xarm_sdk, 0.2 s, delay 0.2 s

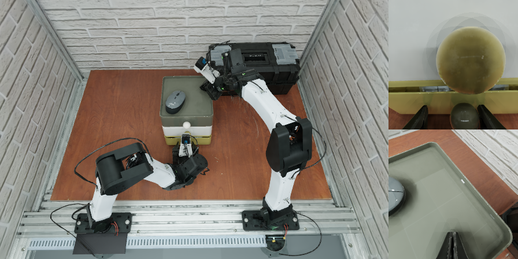R 457 -73 222, 44 62 -66, 83 -55 4, 0. L 302 7 35, 94 3 -34, 1 -100 -6, 59. Camera -141 -39 908, 51 1 -86, -1 -100 -2
right.set_servo_cartesian([457.5, -72.9, 222.4, 176.8, -49.0, 58.7])
right.set_gripper_position(0)
left.set_servo_cartesian([302.5, 6.7, 34.6, -170.3, -69.7, -8.6])
left.set_gripper_position(544)

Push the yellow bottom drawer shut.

right.set_servo_cartesian([448.4, -65.2, 210.6, 181.1, -47.8, 57.3])
left.set_servo_cartesian([316.4, -1.5, 44.2, -177.5, -71.6, -2.5])
left.set_gripper_position(539)
